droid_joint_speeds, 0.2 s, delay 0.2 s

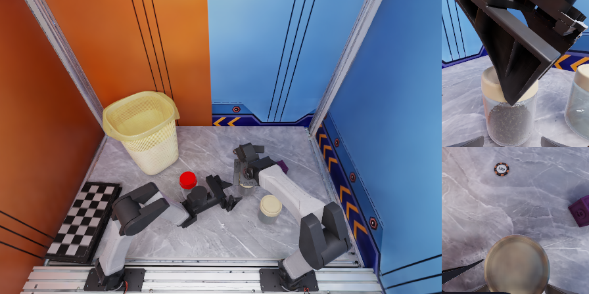R joints 26 89 69 -42 14 25, 322 -176 109, 52 -2 -85, -5 -100 0, 70. L joints -51 124 52 68 8 1, 317 -128 45, 51 -86 -8, -86 -51 0, 74. Camera -126 -67 881, 64 0 -77, 0 -100 0

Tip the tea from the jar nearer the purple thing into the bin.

[0.00, 0.00, -0.01, 0.01, 0.00, 0.00, 0.19, 0.00, 0.13, 0.12, 0.08, 0.00, 0.00, 0.00]
